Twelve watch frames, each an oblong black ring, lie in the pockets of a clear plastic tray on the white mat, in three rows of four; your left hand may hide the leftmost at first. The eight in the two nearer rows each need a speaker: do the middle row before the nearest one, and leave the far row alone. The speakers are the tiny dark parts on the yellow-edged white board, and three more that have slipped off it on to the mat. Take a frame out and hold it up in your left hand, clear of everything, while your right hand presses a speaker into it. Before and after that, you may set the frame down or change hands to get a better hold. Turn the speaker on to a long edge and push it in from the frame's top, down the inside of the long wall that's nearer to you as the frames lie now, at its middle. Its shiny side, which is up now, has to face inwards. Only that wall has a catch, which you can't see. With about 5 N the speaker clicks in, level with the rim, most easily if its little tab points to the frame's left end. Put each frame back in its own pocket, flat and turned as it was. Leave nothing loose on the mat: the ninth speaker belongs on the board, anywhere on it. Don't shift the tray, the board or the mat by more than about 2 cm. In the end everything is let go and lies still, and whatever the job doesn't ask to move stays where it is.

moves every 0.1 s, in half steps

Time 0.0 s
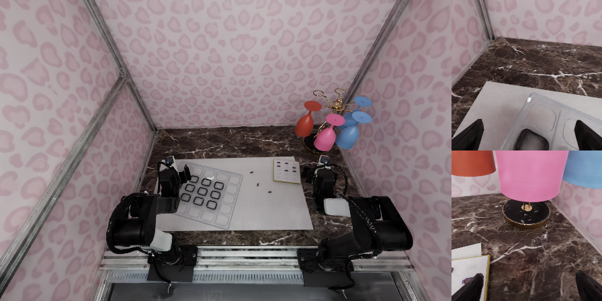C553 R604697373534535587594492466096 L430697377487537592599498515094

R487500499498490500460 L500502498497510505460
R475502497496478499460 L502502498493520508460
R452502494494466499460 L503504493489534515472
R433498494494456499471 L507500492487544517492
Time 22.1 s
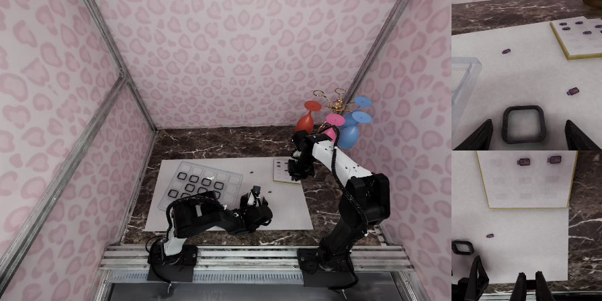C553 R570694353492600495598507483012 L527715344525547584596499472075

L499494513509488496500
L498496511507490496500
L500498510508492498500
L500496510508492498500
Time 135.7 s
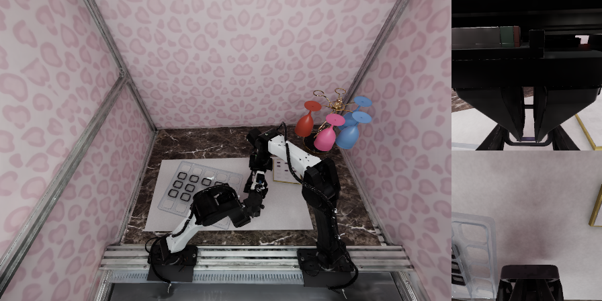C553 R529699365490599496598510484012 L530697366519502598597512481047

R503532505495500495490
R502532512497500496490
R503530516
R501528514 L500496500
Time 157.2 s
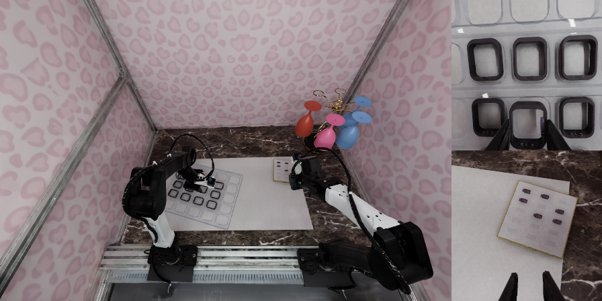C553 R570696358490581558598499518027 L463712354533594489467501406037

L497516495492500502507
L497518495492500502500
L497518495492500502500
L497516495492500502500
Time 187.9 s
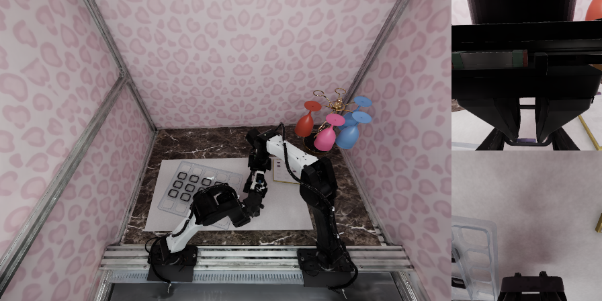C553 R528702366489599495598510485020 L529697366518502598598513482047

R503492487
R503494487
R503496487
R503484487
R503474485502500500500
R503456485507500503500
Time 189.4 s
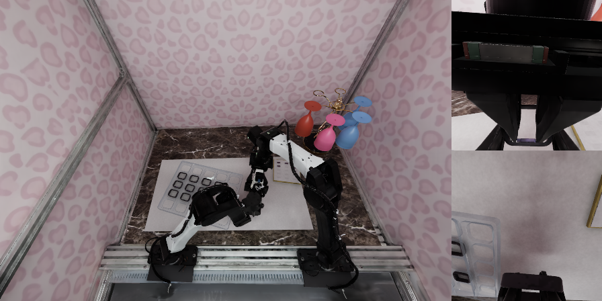C553 R529696366488599500598512485020 L530692366518497598598506482047

R495482487 L494536501493500516490
R494484489 L494534501493500514490
R493488487 L495528503494500511490
R494496489495500505500 L497520505497498507490
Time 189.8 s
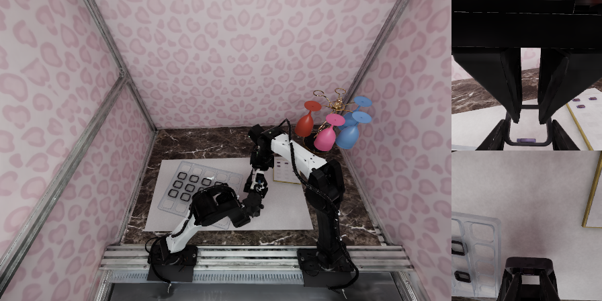C553 R530694367488599502598512485020 L530695366519500598598510481047

R494500489495500503500 L497514505
R496502489 L499510504
R496502489 L498508502
R496502491 L500506502
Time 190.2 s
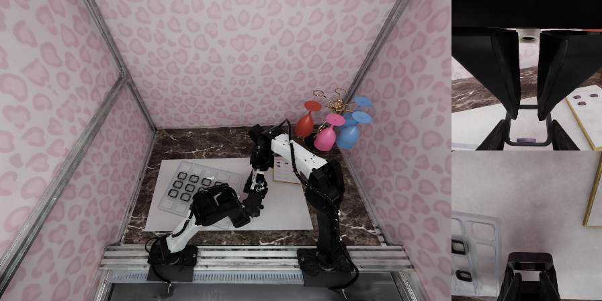C553 R530694366488599502598512485020 L530697366519501598598512481047

R497500495
R497500496
L500494502
L500492502
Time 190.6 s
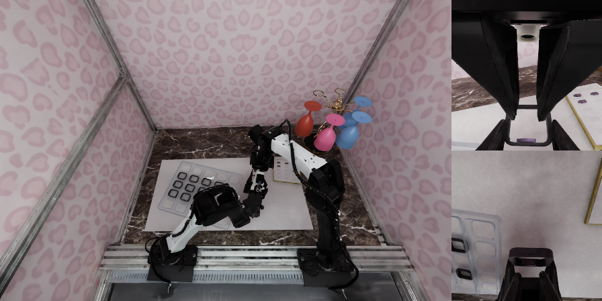C553 R530694366487599501598513485020 L530697366519501598597512481047

L500494502
L500494500
L500494500
L500496500
L500496500
R508488507500500500509 L500502500
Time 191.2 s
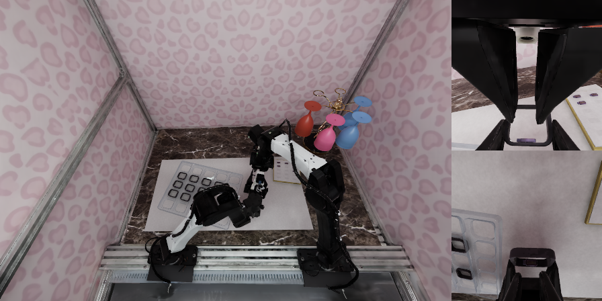C553 R529694365487599500598513485021 L530697366519501598598512481047

R517476511500500500509 L500508500
R544478507500500500507 L500518500
R567488500 L500528500
R592502489 L500532500
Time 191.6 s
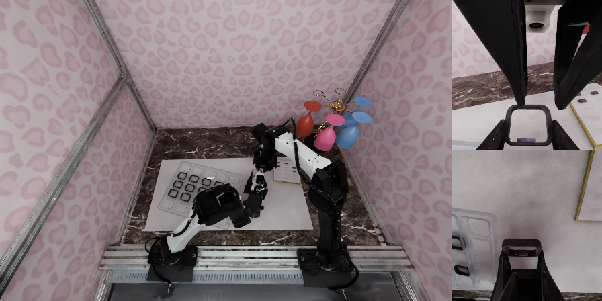C553 R535692364488599499598512484026 L530700366519501598598511481047

R597508486 L500530500
R590508489515492501500 L498520488490502500490
R583512495527486501500 L495514478477502499490
R577512498540480498500 L491514459463502500490
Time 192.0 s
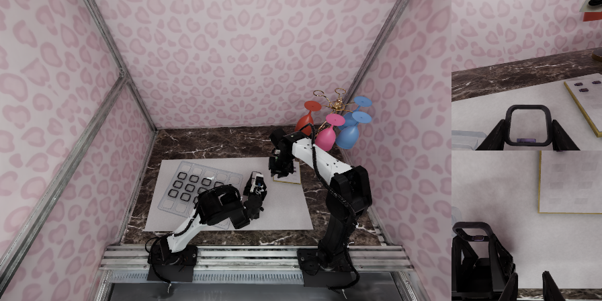C553 R551694357488599500598511485026 L529704365519507598597512480047

R574508511550476494500 L490510441455502499490
R566504523556476492500 L489514429449502499490
R564504532559476490500 L480534424444500504490
R556504535559476490500 L470556427445498510490
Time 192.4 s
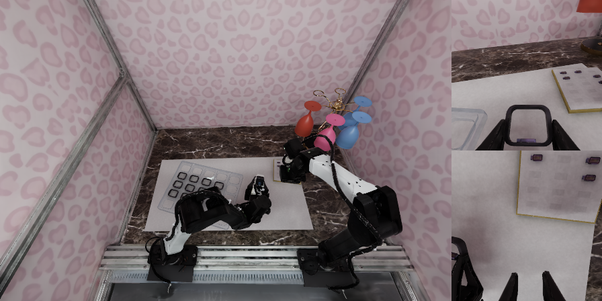C553 R561696353489597519599512497026 L531701356522526594597502477047

R551500536557478488500 L465566432450498513490
R535494540547482490500 L468558445461498510490
R525490542543486491500 L473548461475498507507
R521492541539488492500 L480536474486498503500
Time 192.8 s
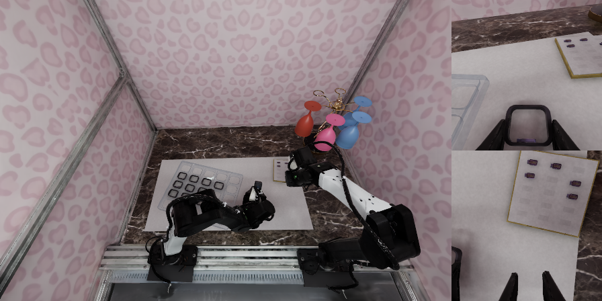C553 R566697354489592537599509508026 L528709349520543588597502477048

R521496532535490491500 L485528479494498501500
R521492530531492491500 L486530481
R517490531527494492500 L484530483
R519490531527494492500 L483532489
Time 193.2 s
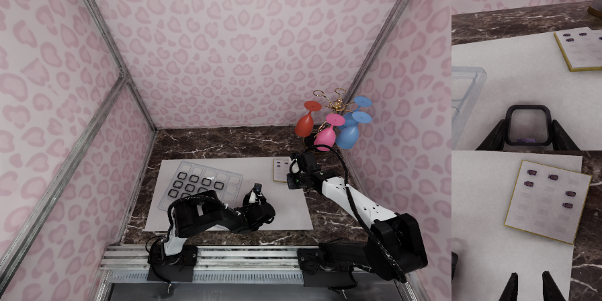C553 R567697354489588545599505514026 L528712347521544587597501476048

R518492527527494492500 L484530493
R519492525527494494500 L487530495
R516490525527494494500 L487528495
R514488528522496495500 L486522493
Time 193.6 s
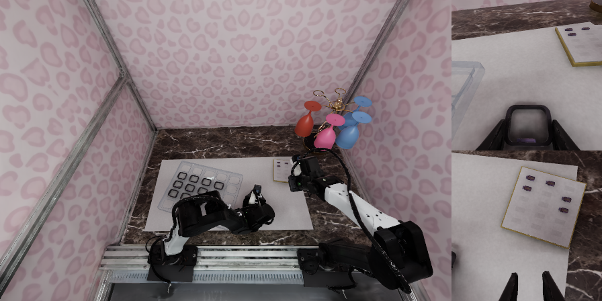C553 R569698354488585552598503518026 L528715347521544587597501476048

R510488529518498496500 L484516493
R510488527514500497500 L485512495
R509492523512502498500 L484512493
R508494521509502496500 L484512493
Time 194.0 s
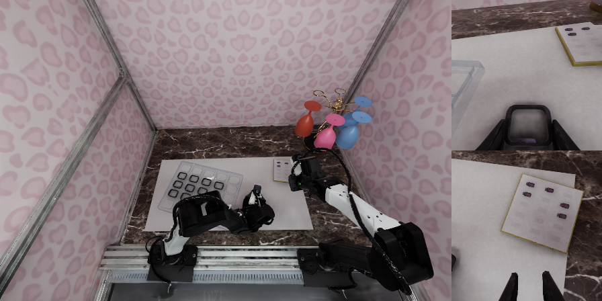C553 R569697356488583555598502519026 L528715347521544587597501476048

R508494517507502496500 L484514493
R507496513 L487510495
R504500507 L493506497
R501502504 L494502499
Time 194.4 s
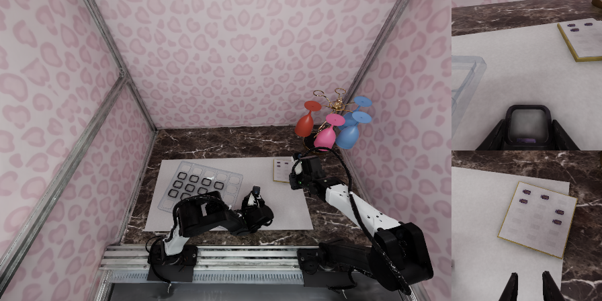C553 R570696358490581558598500518026 L526716346520545587597501477048

R500504500 L496502501
R500506498 L496502501
R498504498
hold
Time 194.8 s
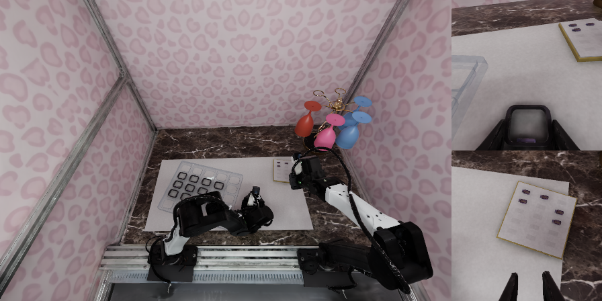C553 R570696358490581558598499518026 L526716346520544588597502477048

hold
hold
hold
hold
L500500500498500500514
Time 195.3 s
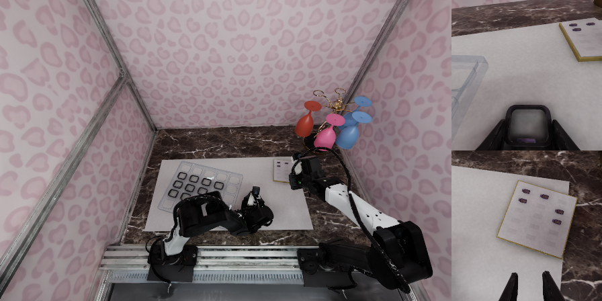C553 R570696358490581557598499518026 L526716346519544588597502477050

L500500500498500500510
L500500500500500500505
hold
L502496502
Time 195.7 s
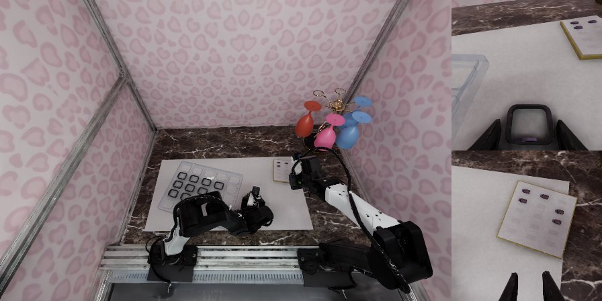C553 R570696358490581557598499518026 L526717346519545587597503477058

L502496502
L502496502
L502486502500502498510
L502476502500502498510
L504474499496512503514
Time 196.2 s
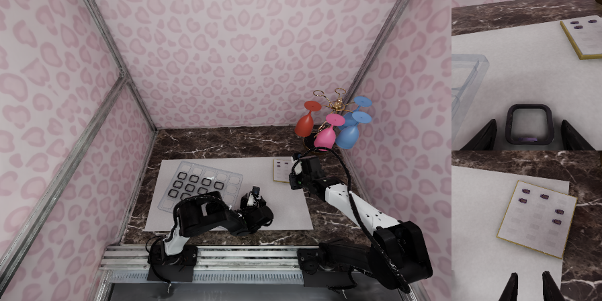C553 R570696358490581557598499518026 L525717346519545587597503477069

L504470499493522508509
L506470499490536512505
L508472500488544519500
L510478498486552521500
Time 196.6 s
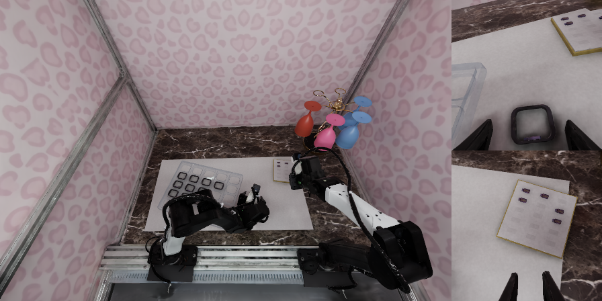C553 R570696358490582557598499518026 L525714346527550582593508464075

L515478495485556524500
L514482491485560524500
L514484489485562524500
L514486489485562526500
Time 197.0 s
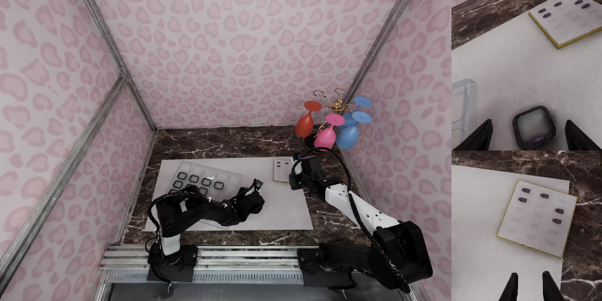C553 R570696358490582557598499518026 L525712347539560570581514443075

L514488487483562526500
L516488488483562524500
L521480494484564522500
L522476495486564519500
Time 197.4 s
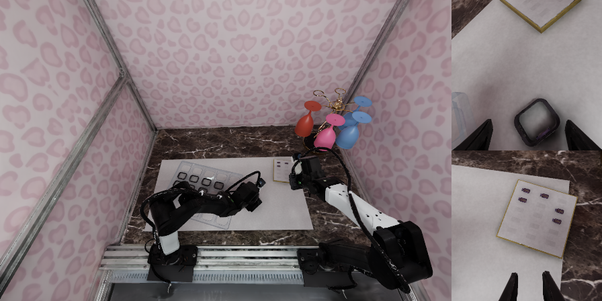C553 R570696358490582557598499518026 L525713348545572553561518423075

L521474494485564517500
L519476492483564518500
L516480490484564520500
L514488487482564520500
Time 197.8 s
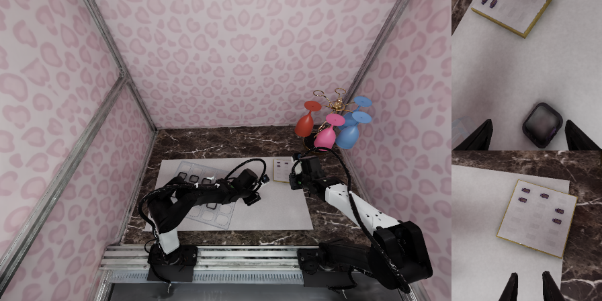C553 R570696358490582557598499518026 L527709350549579536538518409075

L508504482480564523500
L501516473479564525500
L496516472479562525500
L496510470479562525500
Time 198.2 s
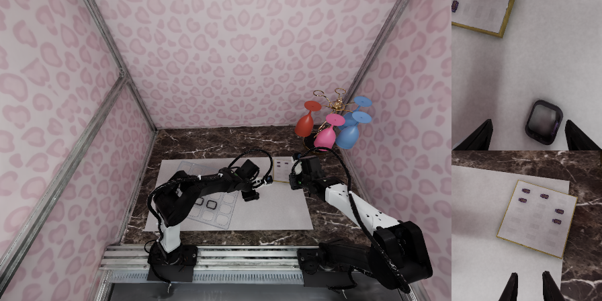C553 R570696358490581557598499518026 L528711351545588517511514402075

L498504472478562523500
L496502472478556521500
L492504471477552519500
L487512468479536515500
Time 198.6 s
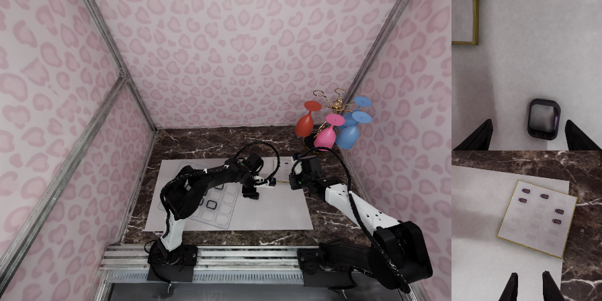C553 R570696358490581557598499518026 L529712350537593502486508401075

L488518470482524510500
L488520472483514506500
L496512480486510501500
L501508484487506499500
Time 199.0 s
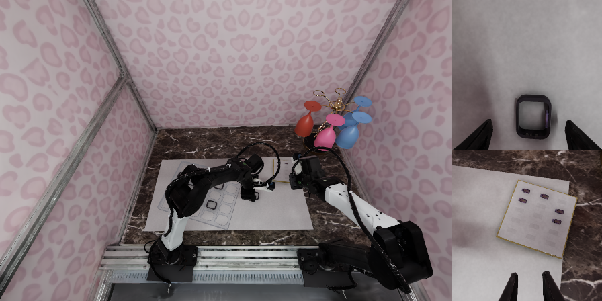C553 R570696358490581557598499518026 L526715348531595496480502402075

L501508487487506497500
L503510487487504497500
L504510489487504497500
L504504491489504496500
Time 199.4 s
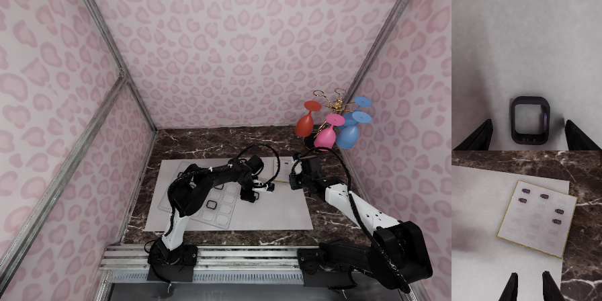C553 R570696358490581557598499518026 L526718347530595494479500402075

L506496491491504496500
L507492492492502493500
L509490494492502493500
L509490494492502493500
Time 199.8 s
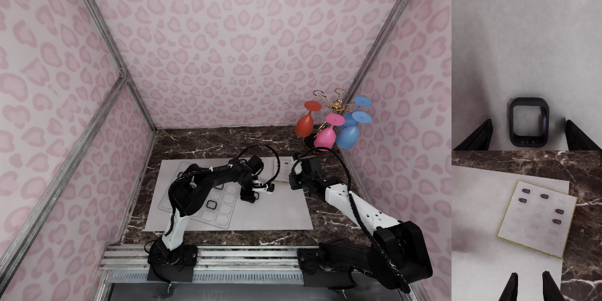C553 R570696358490581557598499518026 L526718347530595493479499402075

L507490494493502495500
L503494495495502497500
L499500496
L499502496
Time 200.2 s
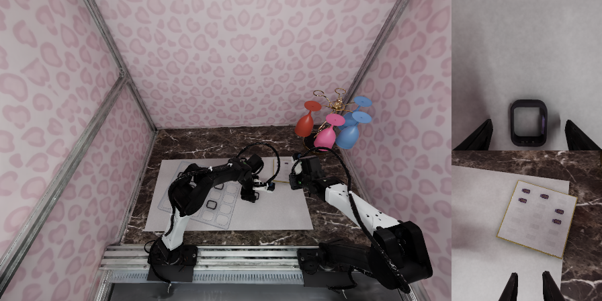C553 R570696358490581557598499518026 L527717347532594490478498402075

hold
hold
hold
hold
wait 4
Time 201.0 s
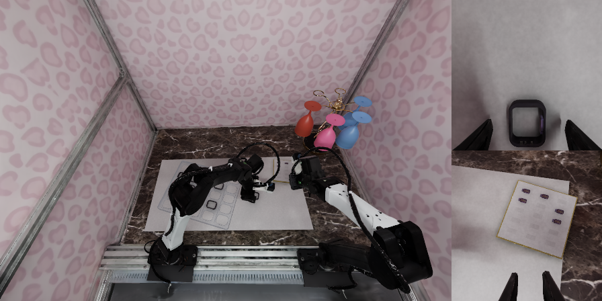C553 R570696358490581557598499518026 L527717346532594490478497403075

L500500500500500500460
L500502500500500500460
L500502500500500500460
L500500500500500500462
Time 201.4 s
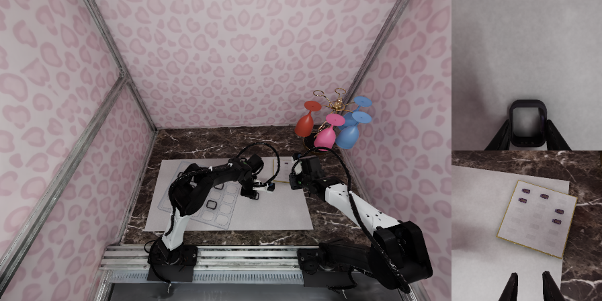C553 R570696358490581557598499518026 L527717346532594490478497403037

L498500500500500500464
L500500500500500500464
L500500500500500500464
L500482500
L500464500
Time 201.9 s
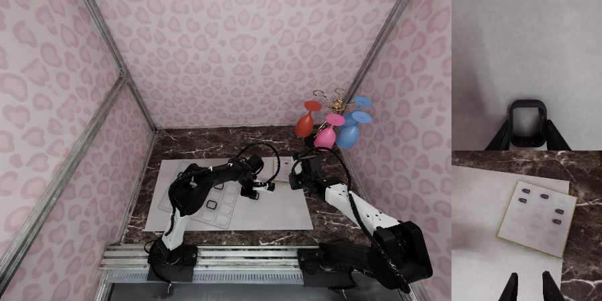C553 R570696358490581557598499518026 L527716347532594489478497403037

L482438502502502500490
L465418501504504497490
L435424501504504497490
L417430503507506494490
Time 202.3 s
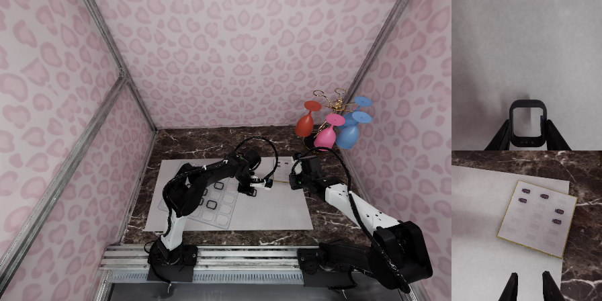C553 R570696358490581557598499518027 L522709348532594491477498403037

L405452497505506497490
L400476490502508500490
L406488489502510498490
L406488489503512495490
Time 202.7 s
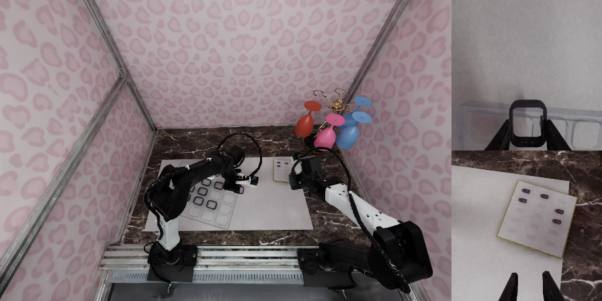C553 R570696358490581557598499518027 L506706349531595491477499403037

L438486488503510495490
L441484492505512495490
L437486493505512495490
L428490487503512495490
